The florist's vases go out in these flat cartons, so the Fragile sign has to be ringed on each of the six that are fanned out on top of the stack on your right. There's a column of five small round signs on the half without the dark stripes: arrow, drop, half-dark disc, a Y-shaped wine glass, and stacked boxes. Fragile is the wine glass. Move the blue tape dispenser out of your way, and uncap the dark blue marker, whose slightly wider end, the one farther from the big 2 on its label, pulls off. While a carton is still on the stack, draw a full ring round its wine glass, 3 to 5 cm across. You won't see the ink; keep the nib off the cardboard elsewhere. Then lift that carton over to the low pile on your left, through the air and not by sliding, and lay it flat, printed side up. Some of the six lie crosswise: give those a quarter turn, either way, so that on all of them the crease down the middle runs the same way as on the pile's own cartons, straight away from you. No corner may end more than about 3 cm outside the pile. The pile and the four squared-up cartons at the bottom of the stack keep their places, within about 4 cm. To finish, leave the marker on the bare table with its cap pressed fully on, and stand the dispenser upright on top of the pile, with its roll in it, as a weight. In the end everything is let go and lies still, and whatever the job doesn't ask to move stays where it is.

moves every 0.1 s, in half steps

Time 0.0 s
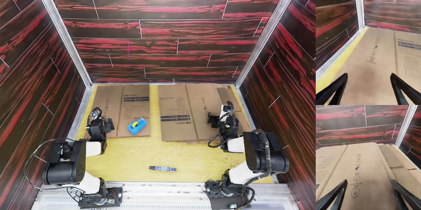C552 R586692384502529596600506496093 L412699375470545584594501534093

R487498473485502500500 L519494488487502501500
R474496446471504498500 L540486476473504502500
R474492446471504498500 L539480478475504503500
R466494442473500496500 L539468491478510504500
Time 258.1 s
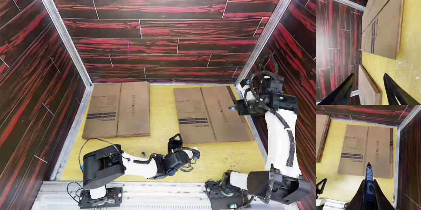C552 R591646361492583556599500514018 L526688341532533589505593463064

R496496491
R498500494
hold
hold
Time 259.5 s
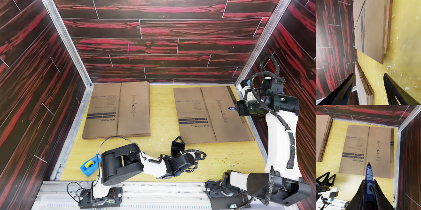C552 R590646360491582556599500515018 L527702343522539590500592460064

L499526498502492499500
L500520500504492499500
L503514501503492497500
L504514500503492497500
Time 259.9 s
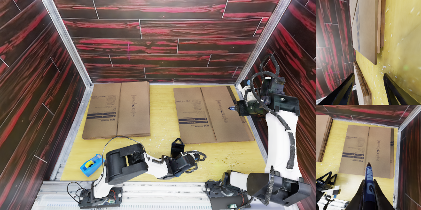C552 R590646360491582556599500515018 L527706343520540590499591460064

L504514499503494497500
L502512499503494497500
L501508497503494497500
L501502497503494497500
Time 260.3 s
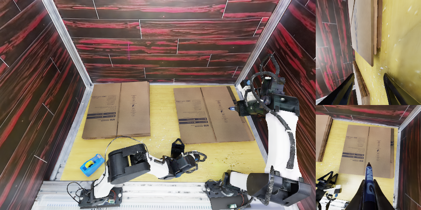C552 R590646360491582556599501515018 L527708343519540590499591459064

L501500497505494496500
L501500497505496496500
L501500497504496499500
hold
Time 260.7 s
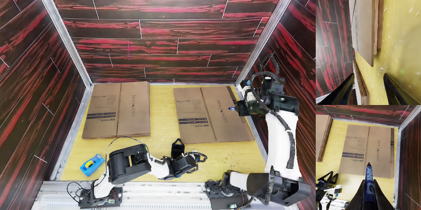C552 R590646360491582556599501515018 L528708343518539590501592460064

hold
hold
hold
hold
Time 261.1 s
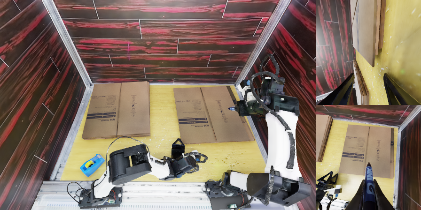C552 R590646360491582556599501515018 L528708343518538591502592461064

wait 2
L506502510
L513502523501504502500
L516502535
L517500538
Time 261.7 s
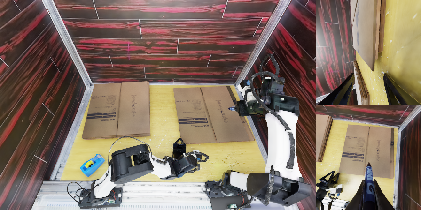C552 R590646360491582556599501515018 L530708345518537591501592462064

L516498545
L518498545
L519502542496504501500
L516506541497504503500
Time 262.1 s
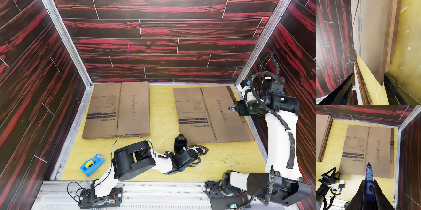C552 R590646360491582556599501515018 L532708351517537591502593462064

L513476532500504500500
L507450523504504499500
L507438512517502495480
L509428505533502491480
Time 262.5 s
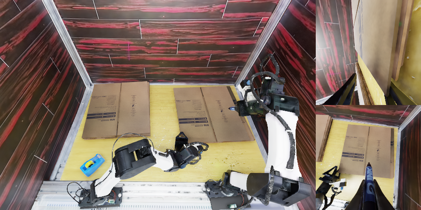C552 R590646360491582556599500515018 L533706354517534592500594465050

L507426501543500489469
L499440496548498490479
L495468487543498496472
L491490482539498502482
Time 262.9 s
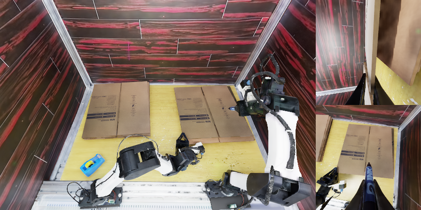C552 R590646360491582556599500515018 L534701354517515597502599484010

L488502487524500506485
L489506494509502507494
L492460497502502506495
L494424496499504509495
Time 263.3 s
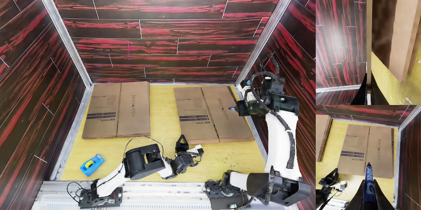C552 R590646360491582556599500515018 L533702353517510598499600490005

L475394501500504506495
L457378504500506500495
L435400511500508496495
L429416516501508491495
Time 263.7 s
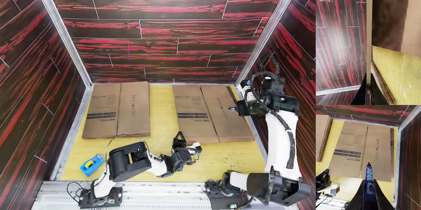C552 R590646360491582556599500515018 L527689352518512598494599489005

L422426525502506488495
L445440520503506486495
L448438514505508485495
L442436512504510483495
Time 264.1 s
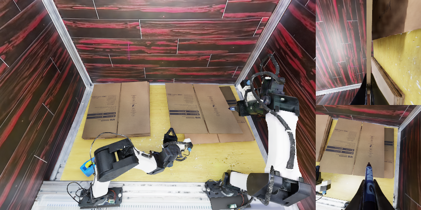C552 R590646360491582556599500515018 L516687355518515597491599487005

L426432514504510483495
L446432515505506481495
L446436515506506483495
L442444512505510485495
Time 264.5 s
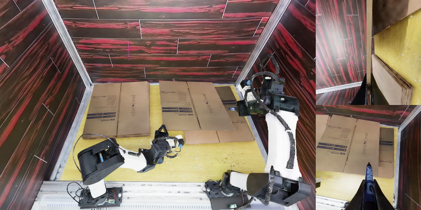C552 R590646360491582556599500515018 L505682357518516597492599486005

L425446511504510488495
L445446509505508485495
L445446509507508484495
L444450505507512484495
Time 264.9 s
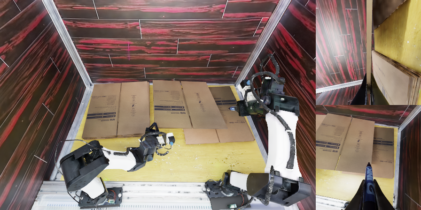C552 R590646360491582556599500515018 L493680359518518597491598484005

L427456506504514488495
L418452505506512487495
L422452503507512484495
L428458497506516487495
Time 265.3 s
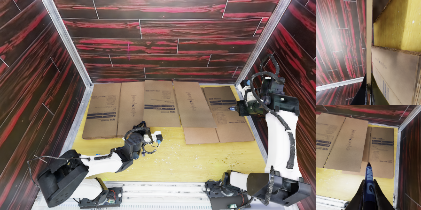C552 R590646360491582556599500515018 L477678361518520596492598481005

L431464495506518487495
L432466491506520489495
L438468490506522489495
L440466490508522488495
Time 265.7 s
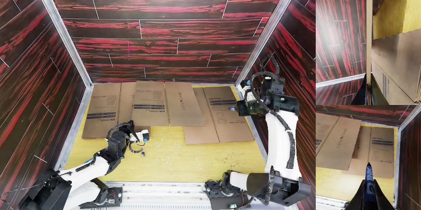C552 R590646360491582556599500515018 L462677361519522596494597479005

L442464491511524489495
L444464490513524488495
L446462489513526490495
L451460490516526491495
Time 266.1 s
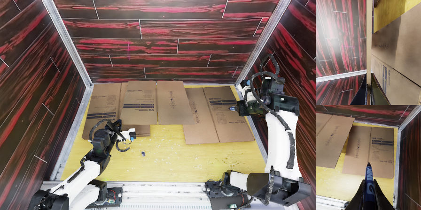C552 R590646360491582556599500515018 L446676362519523596498597478005

L452458489517526495495
L478462489518526497495
L478462489519526499495
L468460491519524499495
